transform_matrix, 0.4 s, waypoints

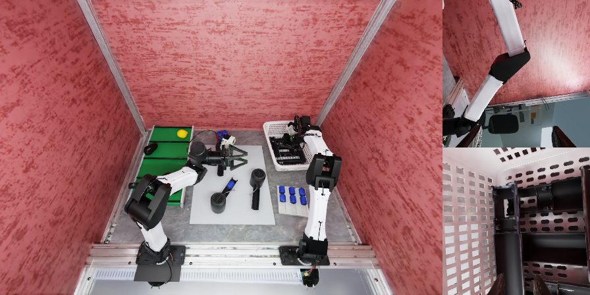R 570 -312 77, 41 34 -85, 1 -93 -37, 22. L 303 -39 303, -8 -99 12, -7 12 99, 57. Camera -119 57 893, 63 0 -78, 0 -100 1
right matrix: 0.913 0.007 0.408 0.570 -0.145 -0.929 0.340 -0.312 0.382 -0.369 -0.847 0.077; gripper: 0.022
left matrix: 0.994 -0.068 -0.080 0.303 -0.071 0.124 -0.990 -0.039 0.077 0.990 0.118 0.303; gripper: 0.057

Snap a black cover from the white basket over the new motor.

right matrix: 0.897 0.040 0.439 0.577 -0.130 -0.927 0.351 -0.312 0.422 -0.372 -0.827 0.087
left matrix: 0.964 -0.185 -0.189 0.286 -0.157 0.174 -0.972 -0.035 0.213 0.967 0.139 0.326; gripper: 0.056
